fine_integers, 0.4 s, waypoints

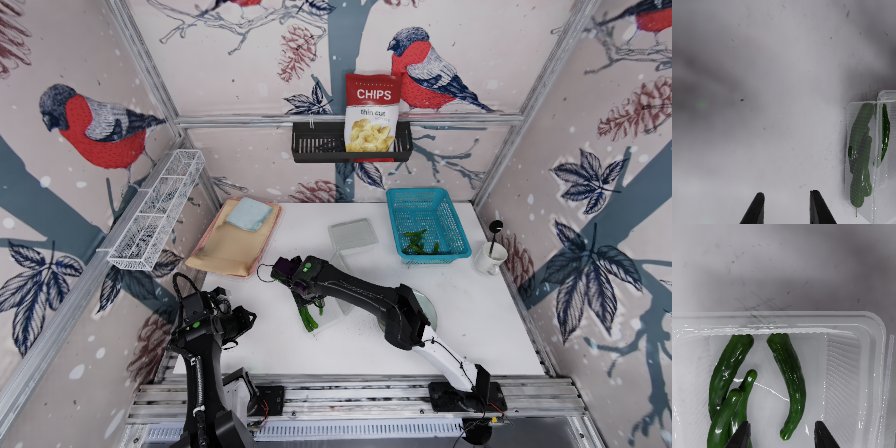R 279 134 72, 28 1 -96, 40 -91 10, 33. L 197 315 89, 50 -29 -81, 34 -80 50, 26. Camera -107 60 898, 64 -1 -77, -2 -100 0
27860,13357,7240,29965,6507,4296,3301,19666,31527,8941,25629,6520,6031,2614

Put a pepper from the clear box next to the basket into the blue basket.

28676,12414,4289,29351,6726,4198,3358,19670,31529,8956,25629,6517,6042,2606
